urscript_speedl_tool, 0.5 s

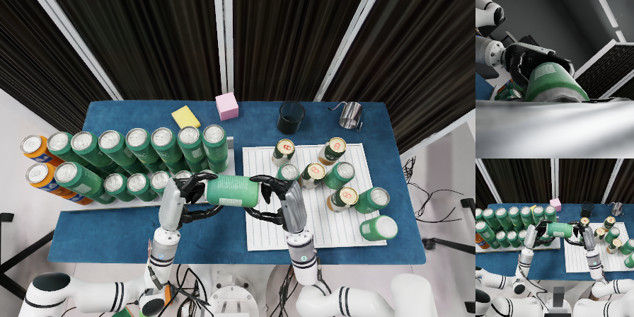R 30 551 142, -98 -17 13, 21 -75 62, 62, tips -26 85 131, -36 135 143, -42 84 99, -60 84 95, -65 80 62. L -44 545 143, 98 -14 14, -19 -75 64, 64, tips 18 83 133, 32 137 144, 34 83 89, 46 79 72, 62 74 65. Camera 861, 0 93 38, 100 0 0

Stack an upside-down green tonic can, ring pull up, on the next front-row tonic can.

speedl(in_tool([-0.002, -0.002, -0.001, -0.01, 0.01, 0.00]), a=5) # right
rq_move(24) # right
set_thumb([0.000, 0.000, 0.000]) # right
set_index([0.000, 0.000, 0.000]) # right
set_middle([0.000, 0.000, 0.000]) # right
set_ring([0.000, 0.000, 0.000]) # right
set_little([0.000, 0.000, 0.000]) # right
speedl(in_tool([-0.001, 0.000, 0.000, 0.01, 0.00, 0.00]), a=5) # left
rq_move(213) # left
set_thumb([0.000, 0.000, 0.000]) # left
set_index([0.000, 0.000, 0.000]) # left
set_middle([0.000, 0.000, 0.000]) # left
set_ring([0.000, 0.000, 0.000]) # left
set_little([0.000, 0.000, 0.000]) # left
